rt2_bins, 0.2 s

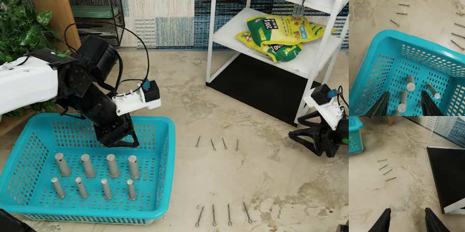R 306 -270 100, 52 72 -45, 82 -57 4, 50. L 251 111 139, 17 -45 -88, -95 -33 -1, 47. Camera -244 0 713, 69 2 -72, 2 -100 -2

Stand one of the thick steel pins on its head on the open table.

0 127 128 128 129 127 127 119 124 127 123 136 131 120 129
